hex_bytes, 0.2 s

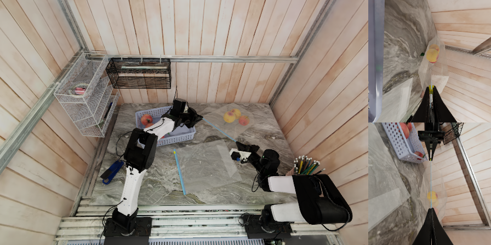R 286 738 465, -46 16 87, 31 -89 33, 1. L 102 736 638, 80 45 40, 32 -88 34, 7. Camera 882, 1 77 63, 100 -1 0

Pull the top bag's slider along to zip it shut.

800800800800800800FFF83E80C7EC7F580A807FFA
